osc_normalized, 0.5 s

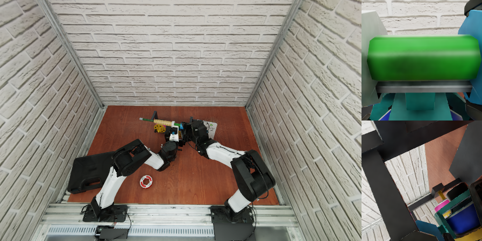R 412 -67 178, 78 49 -38, -49 11 -86, 39. L 429 -36 108, 98 -20 -4, -20 -98 0, 79. Camera -112 -58 881, 63 0 -78, 1 -100 0

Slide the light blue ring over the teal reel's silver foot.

[-0.004, -0.006, 0.000, -0.002, 0.001, 0.006, 0.25, 0.000, 0.000, 0.000, 0.000, 0.000, 0.000, -0.47]
